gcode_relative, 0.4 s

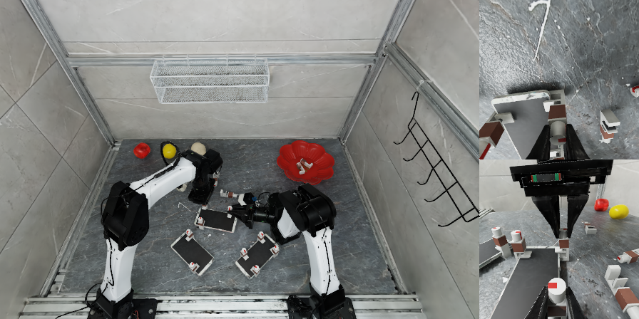R 322 -27 55, 22 97 -10, 98 -22 -1, 17. L 355 77 73, 5 2 -100, 95 -32 4, 13. Camera -122 -57 879, 65 0 -76, -1 -100 0

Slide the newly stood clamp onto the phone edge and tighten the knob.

T1 G91 G1 X0.0 Y0.0 Z0.0 A0.0 B0.0 C0.0 S0.0
T2 G91 G1 X-0.4 Y-0.9 Z0.5 A-0.1 B0.1 C0.0 S0.0
